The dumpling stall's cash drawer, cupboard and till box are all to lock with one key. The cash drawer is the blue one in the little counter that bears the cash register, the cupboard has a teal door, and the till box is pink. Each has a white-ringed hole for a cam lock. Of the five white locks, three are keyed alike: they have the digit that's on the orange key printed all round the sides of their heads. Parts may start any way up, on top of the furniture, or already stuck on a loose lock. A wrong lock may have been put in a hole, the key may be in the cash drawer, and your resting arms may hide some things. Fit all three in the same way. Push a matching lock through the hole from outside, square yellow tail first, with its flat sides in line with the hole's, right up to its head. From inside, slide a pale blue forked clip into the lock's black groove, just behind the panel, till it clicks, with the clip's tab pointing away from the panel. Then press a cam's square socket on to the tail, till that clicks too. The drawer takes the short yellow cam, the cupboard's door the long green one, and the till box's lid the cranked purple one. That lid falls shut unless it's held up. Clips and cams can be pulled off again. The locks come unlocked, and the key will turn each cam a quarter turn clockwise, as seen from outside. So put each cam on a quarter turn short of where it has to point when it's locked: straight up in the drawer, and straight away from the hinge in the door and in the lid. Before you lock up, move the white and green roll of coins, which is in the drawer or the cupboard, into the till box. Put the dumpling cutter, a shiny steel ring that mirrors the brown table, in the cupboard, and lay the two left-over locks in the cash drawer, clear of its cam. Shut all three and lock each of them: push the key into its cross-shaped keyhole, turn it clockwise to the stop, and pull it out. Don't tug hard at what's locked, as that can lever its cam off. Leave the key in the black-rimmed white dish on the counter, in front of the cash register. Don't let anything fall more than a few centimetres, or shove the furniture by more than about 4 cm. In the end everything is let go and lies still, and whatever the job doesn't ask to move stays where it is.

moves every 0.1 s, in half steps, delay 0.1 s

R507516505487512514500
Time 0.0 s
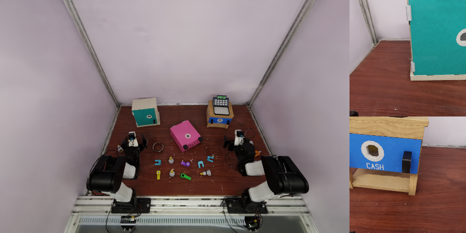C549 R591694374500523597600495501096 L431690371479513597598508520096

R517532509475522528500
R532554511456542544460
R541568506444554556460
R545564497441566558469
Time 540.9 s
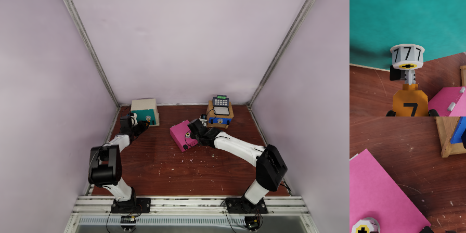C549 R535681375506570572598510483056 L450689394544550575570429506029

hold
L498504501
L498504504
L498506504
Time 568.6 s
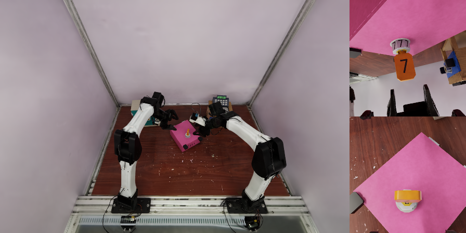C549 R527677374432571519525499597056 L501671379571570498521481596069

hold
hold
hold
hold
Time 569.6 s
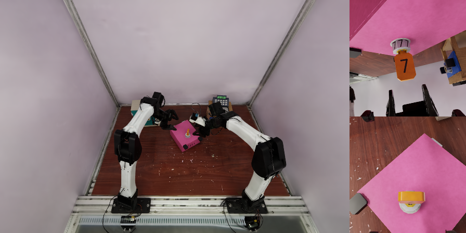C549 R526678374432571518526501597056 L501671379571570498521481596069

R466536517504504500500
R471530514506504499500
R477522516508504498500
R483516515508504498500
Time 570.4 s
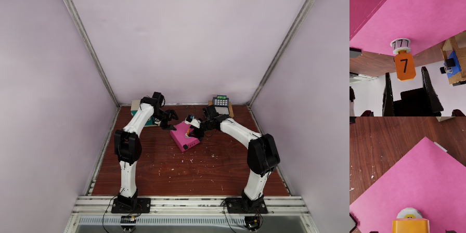C549 R520685376431570518527502596056 L501671379571570498521481596069

R487518505504500495500
R490516506
R492512507
R495504507506502499500
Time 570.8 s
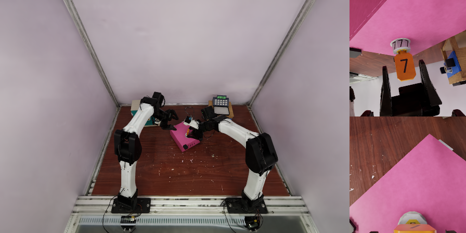C549 R519688375432571516526503597056 L501671379571570498521481596069

R496500509508502498500
R496500509508502498500
R497502506
R499502503
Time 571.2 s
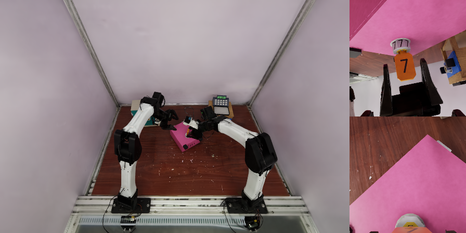C549 R518688376432571518526500596056 L501671379571570498521481596069

hold
hold
hold
R500496500
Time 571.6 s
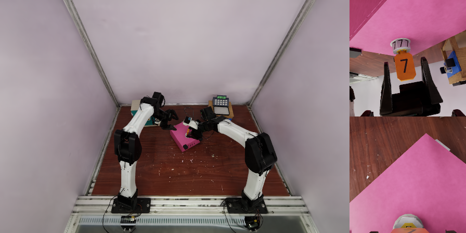C549 R518688377433571519527499596056 L501671379571570498521481596069

R499496498
R499496498
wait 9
R500498500498500501460
R500498500500500500460
R500498500500500500463
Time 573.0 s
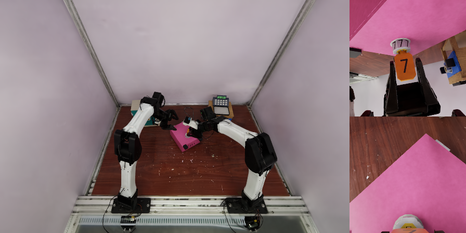C549 R518688376433571519527500596030 L501671379571570498521481596069

R501496502500500500472
R501496502500500500472
R501496502500500500472
R501496502
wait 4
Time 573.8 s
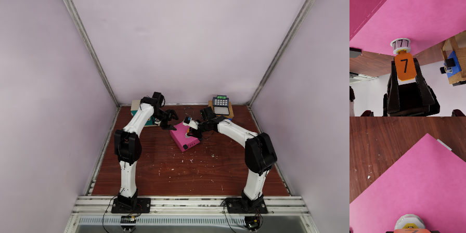C549 R518688376433572519527500596030 L501671379571570498521481596069

R499498503
hold
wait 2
L476486502514502501500
L451472503528502500500
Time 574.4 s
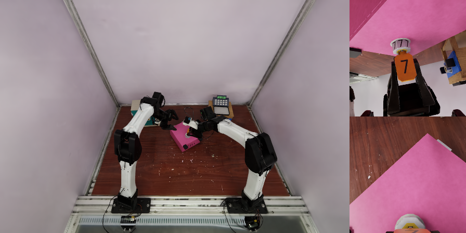C549 R518688376433572519527500596029 L501671379571570497522482596069

L425452490548504502500
L408428484564502502500
L397414474580500507500
L395412471589500510500
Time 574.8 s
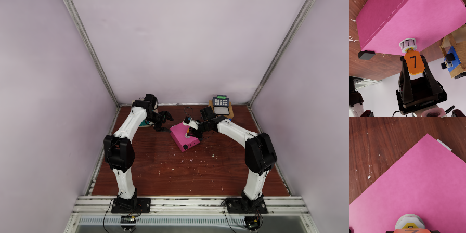C549 R518688376433572519527500596029 L489664372571569511522463590069

L394420469594496515500
L393424472597492520500
L400430475595488524500
L406430478592486527500
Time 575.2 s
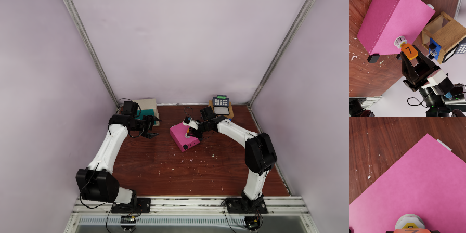C549 R518688376433572519527500596029 L473653360567562541521431569069

L420440486581486527500
L431450489571486526500
L448462498552488521500
L460472503540488516500
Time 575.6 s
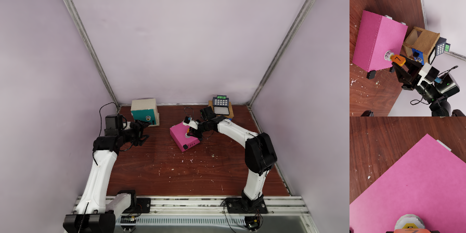C549 R518688376433572519527500596029 L463647353559551563524415546069

L478476510527492510500
L492482514517496506500
L495482519513496506500
L493484520513496506500
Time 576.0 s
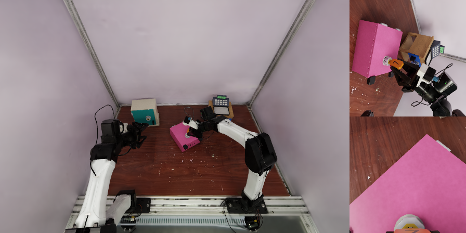C549 R518688376433571519527500596029 L462646351557548567525413542069

L491484521512496505500
L491484521512496505500
L491484521512496505500
L491484521512496505500
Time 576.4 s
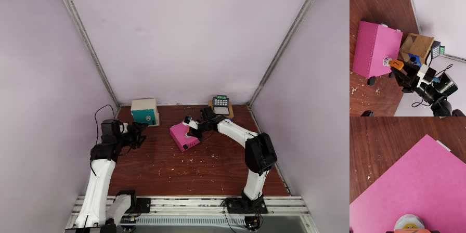C549 R518688376433571519527500596029 L462646352556548568525412541069

L492486518511496503500
L494490513508498502500
L495492507
L498498504
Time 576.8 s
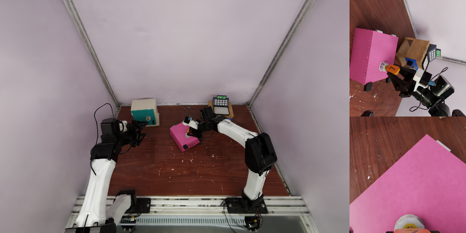C549 R518688376433571519527500596029 L461645354555545570526411537069

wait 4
R502502499
hold
hold
R500488504503512501490
R503474512505524501490
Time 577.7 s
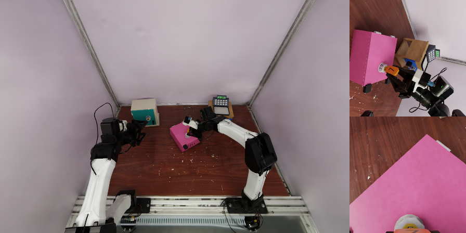C549 R518688376433571519527500596029 L461644354555545570526411537069

R505476516506536503490
R506476518508546502490
R508476518508554502490
R509476520506558503490
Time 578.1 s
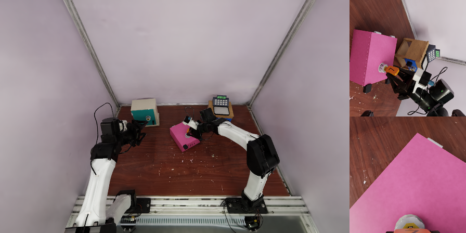C549 R518688376437572529542501591029 L461644354555545570526411537069

R511476519506560503490
R513476518506560503490
R513470518507562505490
R515462517507562505490
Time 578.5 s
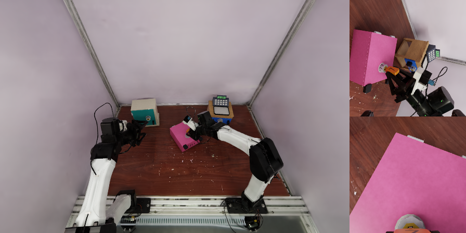C549 R518688377446573543563501578029 L461644354555545570526411537069

R515476517505562501490
R516488516504562500490
R517488513505562501490
R519488512505564501490
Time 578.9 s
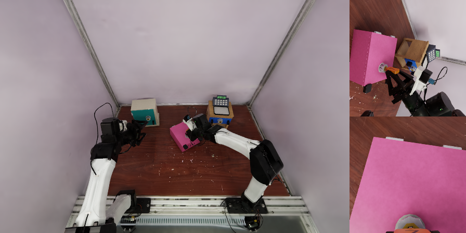C549 R518688377458574552579501562029 L461645354555545570526411537069

R519488510505562501490
R521490509505562501490
R522492506504562500490
R522494506503562498490
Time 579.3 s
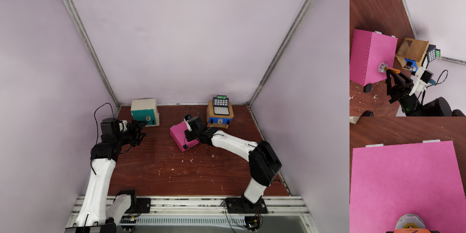C549 R518687377474573563593501537029 L461645354555545570526411537069

R524498505502564496490
R524498502502562496490
R525498499502562496490
R528498496503562494490
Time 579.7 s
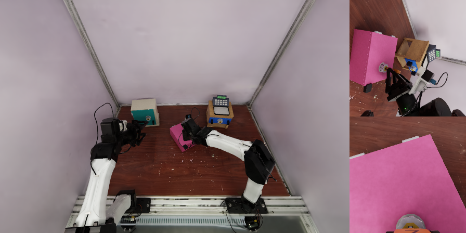C549 R518687377490574567599501513029 L461645354555545570526411537069

R528498496503562494490
R530498492505562493490
R531498489504560491490
R532498488504560491490
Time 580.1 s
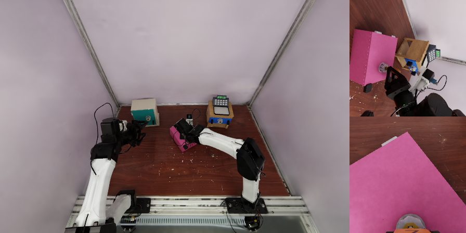C549 R518687377508574567599501487029 L461645354555545570526411537069

R528496488504558491490
R526494489506554490490
R521494492506542490490
R517494493507532492490
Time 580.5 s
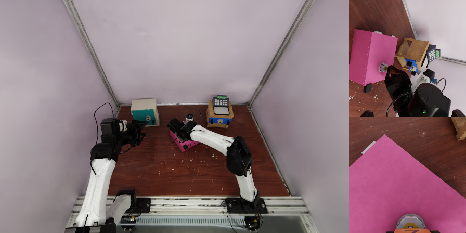C549 R518687377524575562593500464029 L461645354555545570526411537069

R511494496507524492490
R509492499508518491490
R508492498508512491490
R508492498509510492490
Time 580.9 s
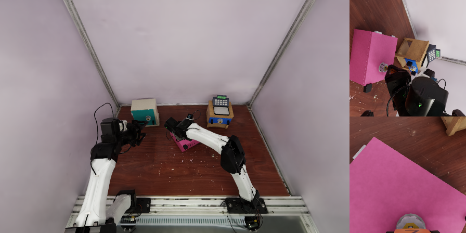C549 R518687377529575559590499457029 L461645354555545570526411537069

R508492498509510495490
R509492499509508495490
R509492499509508495490
R508494498509508495490
